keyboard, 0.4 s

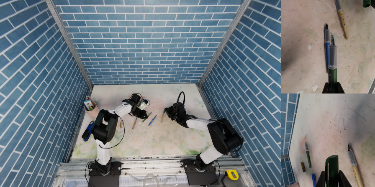R 219 825 506, -34 63 70, 49 75 -43, 17. L 46 825 442, 64 77 -1, 64 -54 -55, 10. Camera 906, 0 77 64, 100 0 0

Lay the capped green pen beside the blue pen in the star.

R> a47 r2 s6 i13 e4 j14 x17 L> a27 r10 s4 k12 e2 l11 x10
